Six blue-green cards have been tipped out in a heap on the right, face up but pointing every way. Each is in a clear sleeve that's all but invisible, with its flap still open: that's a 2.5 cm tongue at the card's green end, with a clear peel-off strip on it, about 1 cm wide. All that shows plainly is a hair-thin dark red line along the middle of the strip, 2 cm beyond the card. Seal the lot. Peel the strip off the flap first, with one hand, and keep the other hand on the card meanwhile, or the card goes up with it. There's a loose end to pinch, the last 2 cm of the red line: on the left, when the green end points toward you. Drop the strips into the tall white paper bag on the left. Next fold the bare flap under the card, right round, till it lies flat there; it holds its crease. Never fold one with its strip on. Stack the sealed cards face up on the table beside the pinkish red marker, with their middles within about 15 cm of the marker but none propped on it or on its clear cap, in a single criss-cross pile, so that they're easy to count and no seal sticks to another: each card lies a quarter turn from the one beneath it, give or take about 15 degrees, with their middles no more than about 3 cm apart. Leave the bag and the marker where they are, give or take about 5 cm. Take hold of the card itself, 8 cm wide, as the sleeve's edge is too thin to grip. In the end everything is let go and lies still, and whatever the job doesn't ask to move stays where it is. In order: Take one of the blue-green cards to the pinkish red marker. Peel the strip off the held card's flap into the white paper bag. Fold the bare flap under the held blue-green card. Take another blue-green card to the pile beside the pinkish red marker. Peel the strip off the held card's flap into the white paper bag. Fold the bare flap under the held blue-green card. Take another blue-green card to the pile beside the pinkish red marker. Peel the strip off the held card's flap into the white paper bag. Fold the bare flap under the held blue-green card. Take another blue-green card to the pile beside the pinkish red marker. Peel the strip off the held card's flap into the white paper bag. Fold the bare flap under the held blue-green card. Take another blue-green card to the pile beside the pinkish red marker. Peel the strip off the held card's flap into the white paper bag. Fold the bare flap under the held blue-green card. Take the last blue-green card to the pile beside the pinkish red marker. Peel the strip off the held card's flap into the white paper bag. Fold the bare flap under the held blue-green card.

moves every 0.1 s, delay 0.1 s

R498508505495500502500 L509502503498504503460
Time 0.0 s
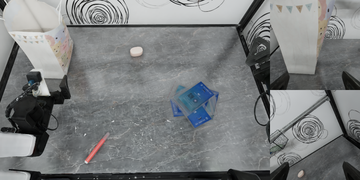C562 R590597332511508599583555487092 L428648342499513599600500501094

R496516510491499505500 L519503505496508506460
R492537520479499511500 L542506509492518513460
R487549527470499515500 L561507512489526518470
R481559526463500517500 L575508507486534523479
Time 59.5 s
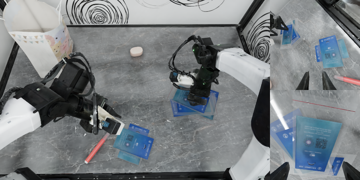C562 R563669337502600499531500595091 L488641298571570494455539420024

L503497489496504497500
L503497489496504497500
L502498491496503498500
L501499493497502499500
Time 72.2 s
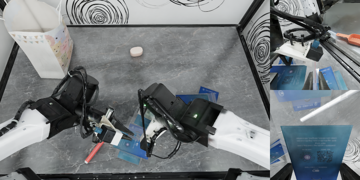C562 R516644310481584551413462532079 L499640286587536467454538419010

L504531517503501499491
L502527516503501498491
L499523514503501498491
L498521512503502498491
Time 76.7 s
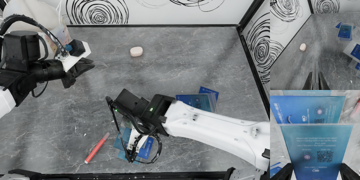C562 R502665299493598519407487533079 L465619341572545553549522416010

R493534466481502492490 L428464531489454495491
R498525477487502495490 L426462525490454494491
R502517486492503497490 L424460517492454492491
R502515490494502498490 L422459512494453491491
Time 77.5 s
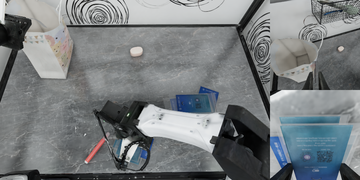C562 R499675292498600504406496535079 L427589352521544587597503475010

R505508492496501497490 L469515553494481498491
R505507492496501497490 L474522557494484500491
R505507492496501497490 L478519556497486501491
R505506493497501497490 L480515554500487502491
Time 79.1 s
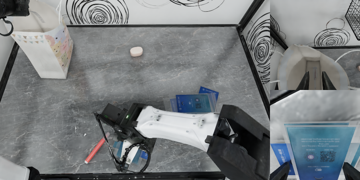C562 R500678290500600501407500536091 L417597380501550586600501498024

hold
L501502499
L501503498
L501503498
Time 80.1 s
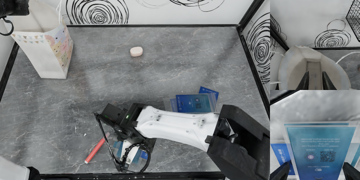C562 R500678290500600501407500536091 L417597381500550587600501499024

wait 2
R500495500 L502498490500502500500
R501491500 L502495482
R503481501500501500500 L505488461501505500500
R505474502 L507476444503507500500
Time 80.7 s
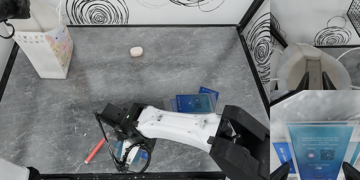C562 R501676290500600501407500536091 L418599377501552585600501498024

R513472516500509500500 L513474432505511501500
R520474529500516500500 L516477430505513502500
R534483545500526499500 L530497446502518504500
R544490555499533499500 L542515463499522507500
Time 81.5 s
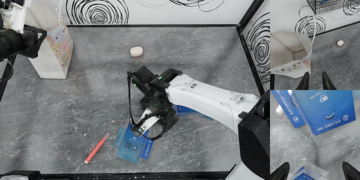C562 R526668314502600499437502578091 L442604348529554579591509460024

R564494541501538500500 L566532485503534513500
R566494537501538500500 L564532482504534513500
R565495530501536500500 L562533477505534512500
R563497525501534500500 L561534473506534512500
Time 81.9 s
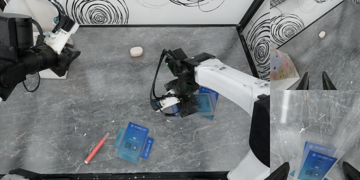C562 R548667326502600498473502596091 L463616341547560565570520431024

R548502518501526500500 L559533467506535511500
R534506513501519500500 L557532464507535510500
R517509508501511500500 L553532460507535509500
R506512506501506500500 L550533456507535508500
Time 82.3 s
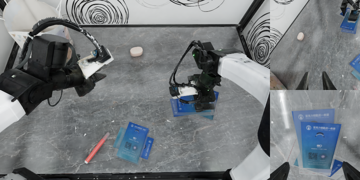C562 R562668330501600498497502600091 L481628328560564547539528412024

R503511504501503500500 L545532454507535508500
R503509505 L541530453507534507500
R503507505 L531523463507527504500
R503506505 L523517472506521502500
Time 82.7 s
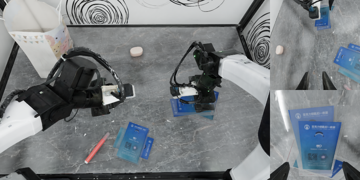C562 R562669330501600499498501600091 L492638314566568531509534406024

R503506504 L513508486504513500500
R503506504 L509501494503508499500
R502506503 L506499498501505499500
R501506501 L504500498500504499500
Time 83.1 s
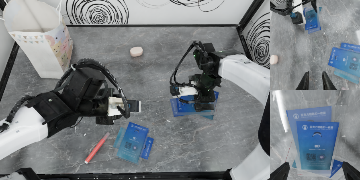C562 R562669331501600500498500600091 L496641309568568526497538407024

R502505500 L504500498500504499500
R502503500 L504500498500503499500
L503499499
L502499499
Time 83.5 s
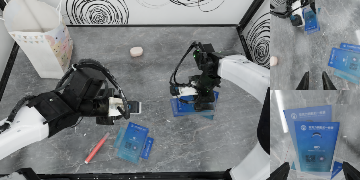C562 R562670331501600499499501600091 L496641309569568524495538407024

L502499500
L501499500
hold
hold
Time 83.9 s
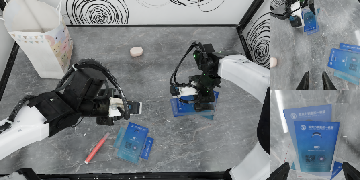C562 R562670331501600499499501600091 L496641309569568523494538407024

hold
R500505500500501499500
R500510500500502497500
R500516500500502497500
R501519501500503496500
R500513502501502497500
R499507503
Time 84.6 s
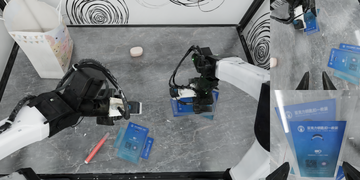C562 R564676330504600497503503600091 L496641309569568523494538407024

R498502503
R498501502
R497503500
R498505499
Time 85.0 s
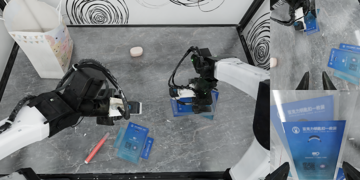C562 R564676331505600499503501600091 L496641309569568523494538407024

R498506499
R498506499
R497504500
R497503500
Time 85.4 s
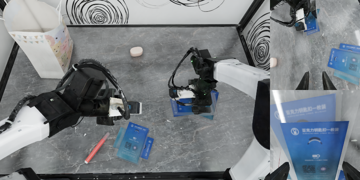C562 R564678331505600499504501600091 L496641309569568523494538407024

R497502500
R497501500
R497501499
R497501499
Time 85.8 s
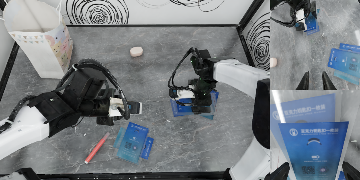C562 R564678331505600499503501600091 L496641309569568523494538407024

R498501499
hold
hold
hold
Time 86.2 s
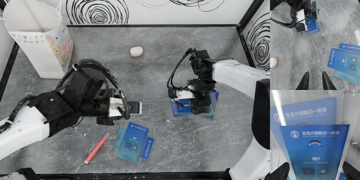C562 R563678331505600499503501600091 L496641309569568523494538407024

R500500500500500500474
R500500500499500500474
R500500500500500501486
R500500500500500501487
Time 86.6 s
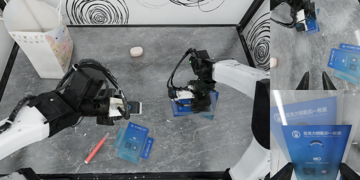C562 R563678331505600499503501600079 L496641309569568523494538407024

R500500500500500501487
R500500500500500500487
R500496500
R500492500
R499482500500501501490
R497472500500502501490
R487464505504512504490
R476458510509522507490
R459457512513538513490
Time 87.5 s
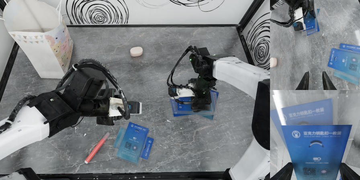C562 R561673332505600499510500599079 L496641309569568523494538408024

R447458514515550518490
R438458514513559524490
R434456516513564528490
R433453515509566533490
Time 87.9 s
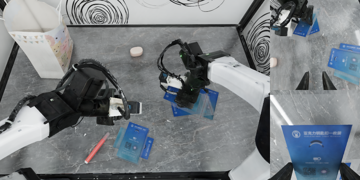C562 R546665332493599511555495583079 L496641309569568523494538408024

R431449513507566537490
R434447510503562540490
R437447507500558541490
R450454506499546535490
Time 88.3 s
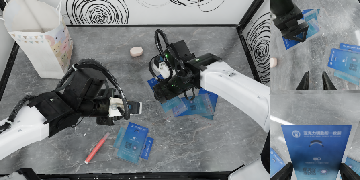C562 R527655332475594523591515539079 L496641309569568524494538408024

R462461506499536529490
R477471507500523520490
R487477508502514513490
R492480508504507509490
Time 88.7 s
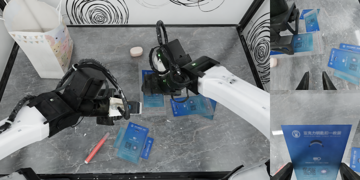C562 R520651331466590527594532510079 L496641309569568524494538408024

R493480507505504507490
R493481507506502506490
R494481507507501505490
R494482506507500505490
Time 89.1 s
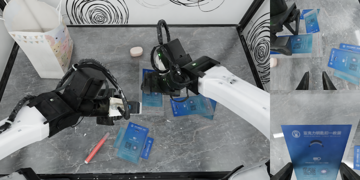C562 R519649332464589529593535507079 L496641309569568524494538408024

R495487505505500503490
R497494503
hold
hold
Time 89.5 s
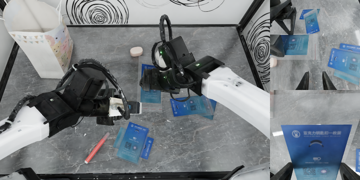C562 R518646333462586533592538509079 L496641309569568524494538408024

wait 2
L503502501
L505505502500501499500
L511511504500502498500
L515518507499502497500
L517524506498503497500
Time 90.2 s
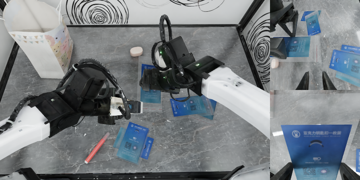C562 R518646333462586533592538509079 L499641310571566525495540409024

L517526504497503498500
L515523500497503498500
L513523498496502499500
L509520497496501499500
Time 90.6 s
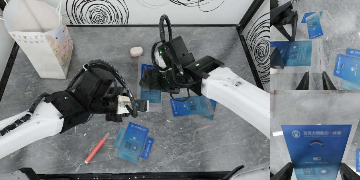C562 R518646333462586533592538509079 L504645313573564524494541409024

L506519496495501500500
L503518496495501500500
L501518495495501501500
L500517494495501501500
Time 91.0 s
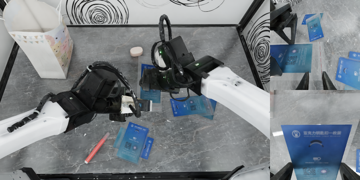C562 R518646333462586533592538509079 L506646314574563524494542409024

L499516493495501501500
L498516493495501502500
L498517493494501502500
L498516493495500502476
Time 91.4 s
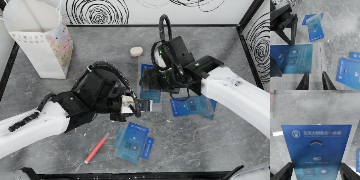C562 R518646333462586533592538509079 L506646314574563524494541409024

L498512495496500501476
L499505497498500500491
L499502498
L499502499
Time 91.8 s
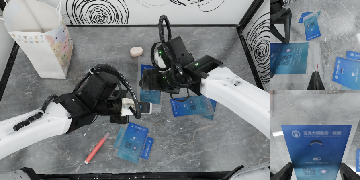C562 R518646333462587532592537509079 L506649312574564521493538408000

L499502499
L500500499
L501498499
L504494497
L507491495
L508485494500501499500
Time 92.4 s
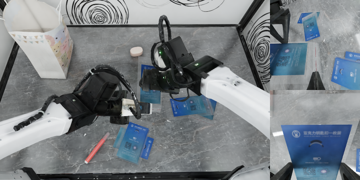C562 R518646333462587532592537509079 L506650310574565519492536407000

L509478496501500496500
L508467496502502489500
L509458493502504483500
L508448488503507476500
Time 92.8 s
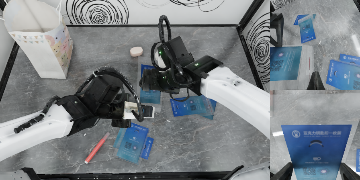C562 R518646333462587532592537509079 L508647307577562516492534406000

L507447484503510471500
L505454487502509474500
L505460491502507478500
L505467496503505484500
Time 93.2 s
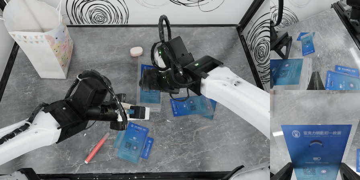C562 R518646333462586533592537509079 L509638302589544508492534406000

L503474499504503489500
L501479502504501493500
L500483503504500495500
L499485504504499496500
